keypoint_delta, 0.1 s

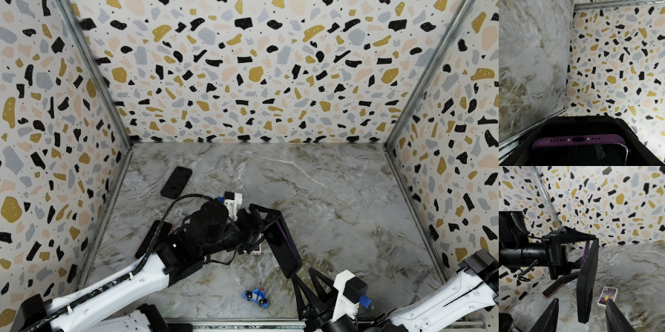R 127 593 203, -47 -3 88, 82 34 46, 45. L 60 616 341, 86 30 42, 27 -95 13, 74. Camera 889, 1 76 65, 100 -1 0

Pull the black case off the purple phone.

R500500500496498498504501502 L500499508502510491506490497
